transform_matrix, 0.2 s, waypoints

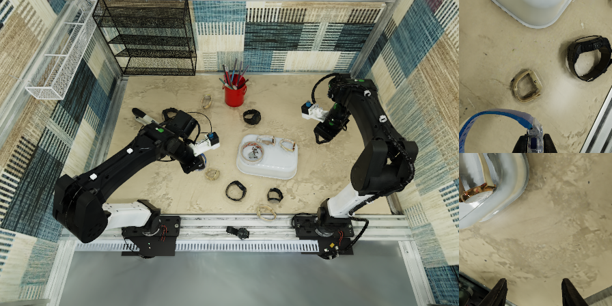R 282 -305 152, -1 3 -100, 71 -70 -3, 46. L 182 129 132, 7 -39 -92, -88 -45 13, 13. Camera -180 25 892, 47 0 -88, 0 -100 0
right matrix: 0.703 0.711 -0.005 0.282 0.710 -0.703 0.033 -0.305 0.020 -0.027 -0.999 0.152; gripper: 0.046
left matrix: 0.464 -0.883 0.071 0.182 -0.800 -0.452 -0.394 0.129 0.380 0.126 -0.917 0.132; gripper: 0.013

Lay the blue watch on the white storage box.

right matrix: 0.796 0.605 0.027 0.271 0.605 -0.796 0.031 -0.353 0.040 -0.008 -0.999 0.157; gripper: 0.047
left matrix: 0.516 -0.851 0.094 0.192 -0.769 -0.509 -0.386 0.082 0.376 0.127 -0.918 0.157; gripper: 0.000
